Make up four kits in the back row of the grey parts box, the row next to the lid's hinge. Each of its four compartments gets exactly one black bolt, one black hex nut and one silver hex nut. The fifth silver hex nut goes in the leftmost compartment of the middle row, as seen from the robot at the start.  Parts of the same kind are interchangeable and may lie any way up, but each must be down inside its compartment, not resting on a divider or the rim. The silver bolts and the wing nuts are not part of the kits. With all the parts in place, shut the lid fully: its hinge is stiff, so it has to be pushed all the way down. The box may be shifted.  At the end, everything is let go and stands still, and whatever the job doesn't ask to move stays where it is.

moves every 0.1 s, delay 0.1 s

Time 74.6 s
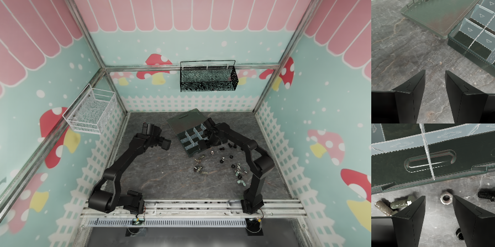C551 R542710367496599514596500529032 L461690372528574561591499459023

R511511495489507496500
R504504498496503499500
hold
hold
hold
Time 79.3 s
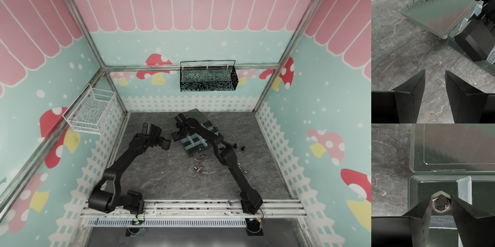C551 R494715395482591536588499547019 L461690372528574561591499459023

R500504502501500500510
R500500500500500500509
hold
hold
hold
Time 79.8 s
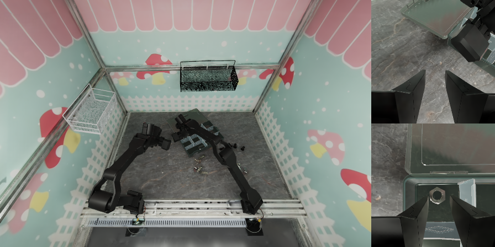C551 R494718395482591537588498547026 L461690372528574561591499459023

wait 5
R503487495
R506473490
R522474482497506500505
R536482475494512500505
R549494470491518500500
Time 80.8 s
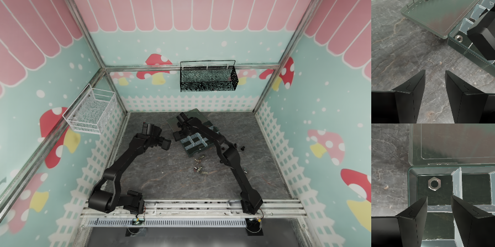C551 R499709390484592535590499543029 L461690372528574561591499459023

R554499470490520500500
R556503469490521500500
R555503468490521500500
R555502468490521501500
R555502468490520501500
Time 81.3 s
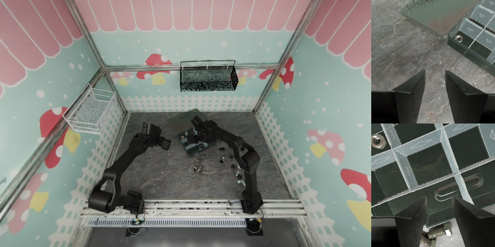C551 R527709375495597523600503508030 L461690372528574561591499459023

R555505469490520500500
R554508469490521500500
R553513469490521500500
R551517470490520500500
R540515477492516500500
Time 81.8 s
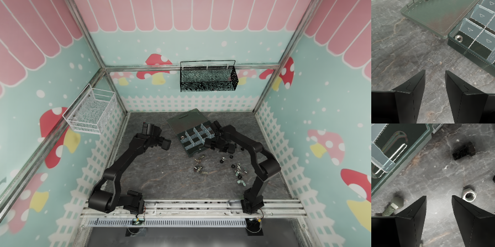C551 R554712359501600507596501472030 L461690372528574561591499459023

R531511483494512500500
R514505491497506500500
R504501497
hold
hold
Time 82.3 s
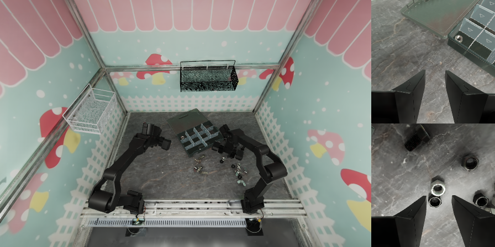C551 R564716353502600500591499458030 L461690372528574561591499459023

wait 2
R501509501500498500500
R501519501500497500500
R500521500
R500518500
R500515501
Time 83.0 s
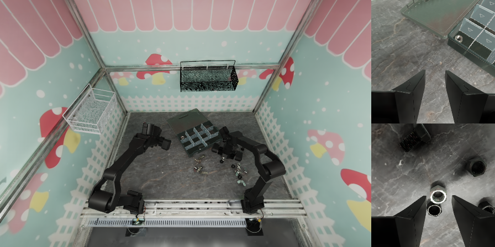C551 R564722353501600500592499461030 L461690372528574561591499459023

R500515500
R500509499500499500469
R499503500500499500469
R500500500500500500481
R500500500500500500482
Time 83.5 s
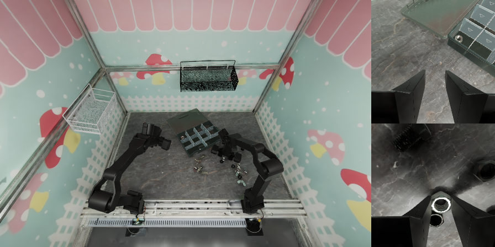C551 R564726353501600500592499461019 L461690372528574561591499459023

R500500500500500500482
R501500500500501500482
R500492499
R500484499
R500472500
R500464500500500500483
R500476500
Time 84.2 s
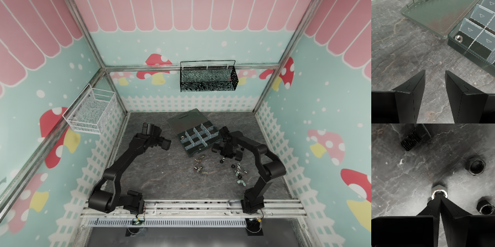C551 R564718353501600500592499461000 L461690372528574561591499459023

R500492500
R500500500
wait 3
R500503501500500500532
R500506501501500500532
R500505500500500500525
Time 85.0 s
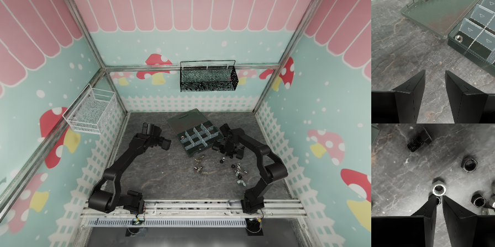C551 R564714353501600501592499461018 L461690372528574561591499459023

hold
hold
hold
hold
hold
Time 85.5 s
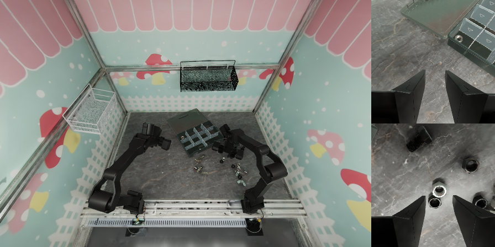C551 R564715353501600501592499461032 L461690372528574561591499459023

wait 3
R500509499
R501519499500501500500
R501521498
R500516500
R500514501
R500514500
